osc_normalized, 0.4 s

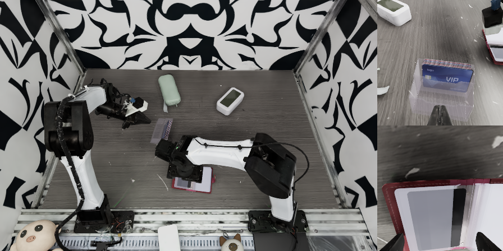R 159 23 30, 0 0 -100, -14 -99 0, 76. L 367 177 98, -5 -86 -51, -100 5 1, 0. Camera -93 18 839, 51 -1 -86, 0 -100 1

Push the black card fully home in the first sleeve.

[-0.002, -0.004, -0.066, -0.008, -0.002, -0.004, -0.66, 0.000, 0.000, 0.000, 0.000, 0.000, 0.000, 1.00]
